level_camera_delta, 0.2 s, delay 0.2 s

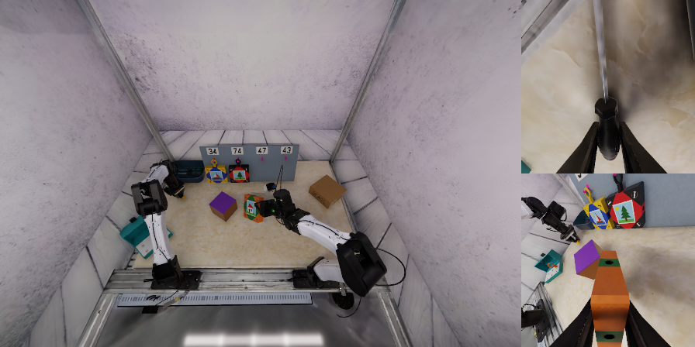R -9 728 436, -67 52 54, 74 50 44, 30. L -503 874 592, 0 100 0, 54 0 84, 25. Camera 893, 0 75 66, 100 0 0

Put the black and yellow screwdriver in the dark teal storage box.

R500500500500500500470 L500499500500500500475
